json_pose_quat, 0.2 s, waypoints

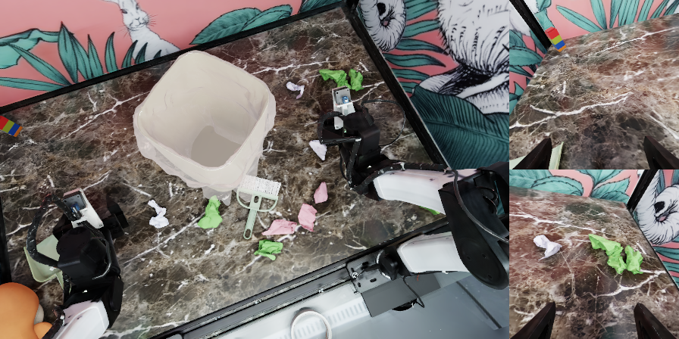R 386 -336 72, 85 -27 -46, -19 -96 22, 73. L 362 309 78, 87 21 -45, 11 -96 -25, 83. Camera 131 -10 750, 26 -10 -96, -36 -93 0
{"right": {"position": [0.386, -0.336, 0.072], "rotation": [0.145, 0.853, -0.026, 0.500], "gripper": 0.073}, "left": {"position": [0.362, 0.309, 0.078], "rotation": [0.137, -0.851, 0.019, -0.507], "gripper": 0.083}}

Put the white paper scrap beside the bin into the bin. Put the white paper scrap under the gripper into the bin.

{"right": {"position": [0.417, -0.321, 0.073], "rotation": [0.084, 0.879, 0.034, 0.469]}, "left": {"position": [0.336, 0.272, 0.075], "rotation": [0.082, -0.881, 0.035, -0.464], "gripper": 0.082}}
